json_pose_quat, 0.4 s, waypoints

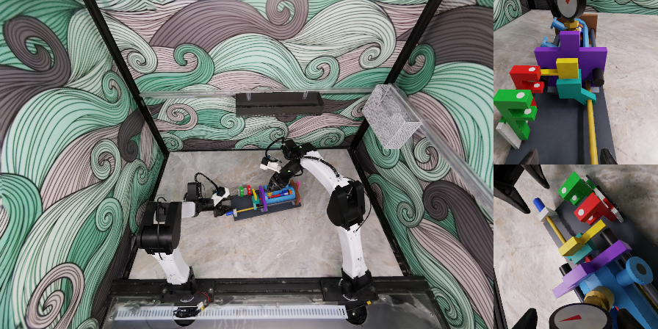R 378 -32 151, -18 62 -77, 80 -37 -48, 61. L 336 142 88, 23 -93 -30, -97 -24 -1, 48. Camera -114 61 905, 64 1 -77, -1 -100 -2
{"right": {"position": [0.378, -0.032, 0.151], "rotation": [0.332, -0.823, -0.455, -0.076], "gripper": 0.061}, "left": {"position": [0.336, 0.142, 0.088], "rotation": [0.362, 0.632, -0.501, 0.467], "gripper": 0.048}}

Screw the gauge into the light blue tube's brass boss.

{"right": {"position": [0.378, -0.031, 0.150], "rotation": [0.329, -0.822, -0.458, -0.075], "gripper": 0.056}, "left": {"rotation": [0.358, 0.630, -0.504, 0.469]}}
